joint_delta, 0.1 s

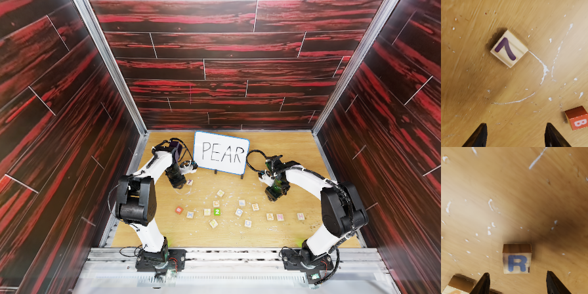R joints 19 96 60 -54 1 -17, 264 -209 42, -1 -1 -100, 61 -80 0, 51. L joints -7 102 75 -62 0 51, 318 270 74, -1 1 -100, -84 -55 0, 52. Camera -112 55 891, 63 0 -78, 0 -100 0

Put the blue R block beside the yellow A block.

R499508473541498500501 L500500500500500500499
